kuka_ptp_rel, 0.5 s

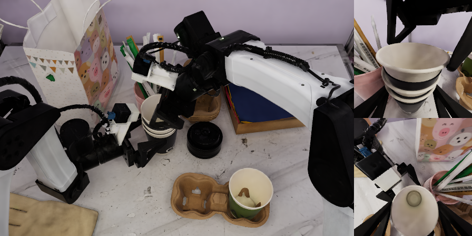R joints 32 111 94 -44 -28 -40, 356 19 162, 11 63 -77, 98 -18 0, 88. L joints -24 123 32 85 35 3, 347 37 88, 51 -86 -7, -86 -51 2, 77. Camera -104 -30 722, 61 2 -79, 2 -100 -1

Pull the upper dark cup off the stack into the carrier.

R: PTP_REL {A1 0.08, A2 -13.36, A3 -2.38, A4 -0.52, A5 0.15, A6 0.47}
R: GRIP(86.1)
L: PTP_REL {A1 -0.34, A2 -0.03, A3 -0.02, A4 0.02, A5 -0.42, A6 -0.04}
L: GRIP(74.8)
